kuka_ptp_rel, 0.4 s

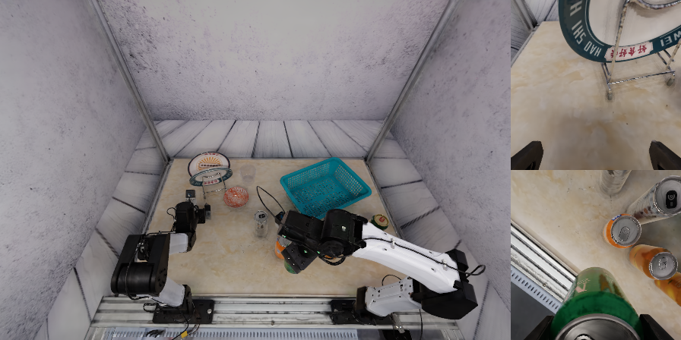R joints 69 79 88 -85 8 27, 120 -65 251, 22 18 -96, 64 -77 0, 66. L joints 1 88 24 35 -5 0, 384 325 81, 87 9 -48, 8 -100 -6, 88. Camera -125 53 898, 66 1 -75, 0 -100 -1

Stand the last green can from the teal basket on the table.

R: PTP_REL {A1 -0.53, A2 -2.91, A3 -15.59, A4 12.88, A5 -0.86, A6 -2.42}
R: GRIP(60.2)
